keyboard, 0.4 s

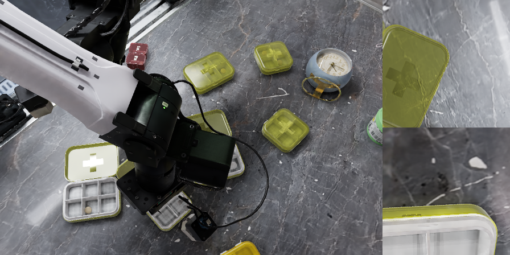R -59 549 144, -7 99 -15, -71 -16 -68, 25. L -173 490 277, -33 91 -24, -53 3 84, 25. Camera 569, 0 89 46, 100 0 0

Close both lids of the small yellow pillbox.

R> d5 r20 s1 k1 l3 L> d6 f2 w4 i5 l7 x1
